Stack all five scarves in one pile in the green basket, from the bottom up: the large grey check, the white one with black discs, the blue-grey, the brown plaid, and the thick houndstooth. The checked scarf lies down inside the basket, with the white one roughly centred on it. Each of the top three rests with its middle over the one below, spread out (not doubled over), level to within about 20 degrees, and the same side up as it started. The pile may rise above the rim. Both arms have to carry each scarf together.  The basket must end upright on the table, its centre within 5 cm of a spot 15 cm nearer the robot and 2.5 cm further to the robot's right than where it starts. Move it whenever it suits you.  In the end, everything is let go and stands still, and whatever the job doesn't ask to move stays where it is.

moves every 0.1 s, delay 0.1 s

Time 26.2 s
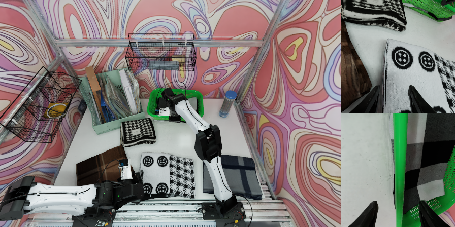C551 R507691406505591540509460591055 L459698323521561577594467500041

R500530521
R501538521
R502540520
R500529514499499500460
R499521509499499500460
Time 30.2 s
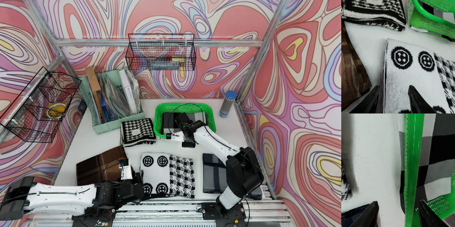C551 R524692365502592538511462592053 L459698322522561576594466500041

R501494483502521516500
R502503482501522516500
R500504484501523517500
R498501487503523519500
R497498490505524520500
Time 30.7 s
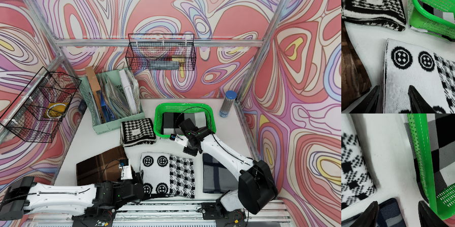C551 R527693353498593536540468586054 L459698322522561576594466500041

R496497491506524520500
R495497491506524520500
R495498491505524520500
R496498491505524520495
R496498492505524520495
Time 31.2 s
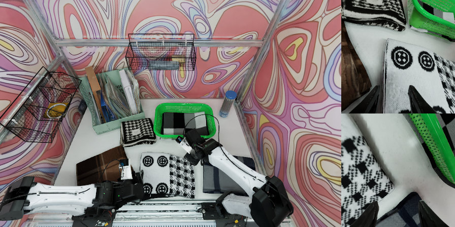C551 R529696344491592538567478571052 L459698322522561576594466500041

R496498492505524520500
R496497492505524520500
R496497492505525520500
R496497492505525520500
R497497492505525520500
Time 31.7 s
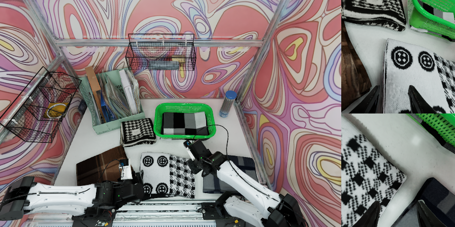C551 R530699334484590541587493549049 L459698322522561576594466500041

R498498492505526519500
R499497493505526519500
R500497494505526518500
R501495501505521513500
R501495502505520511500
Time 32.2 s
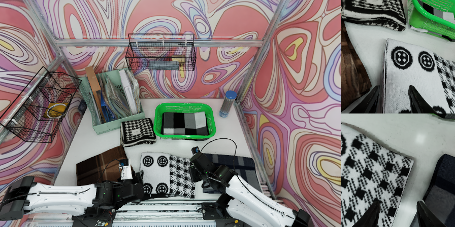C551 R530701326477586546596512526049 L459698322522561576594466500041

R502495503505518510500
R502497501505517509500
R503497502504516508500
R502494503505514508495
R502494504505514507495
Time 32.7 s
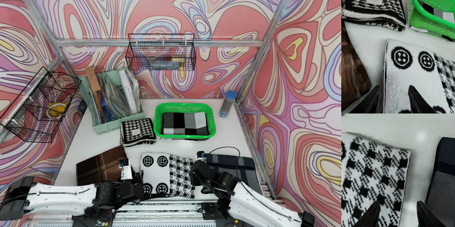C551 R530701322476583550597521511047 L459698322522561576594466500041

R503495503505513507500
R503495504505512506500
R502494507505510505500
R501493510505508503500
R500493511506506502500
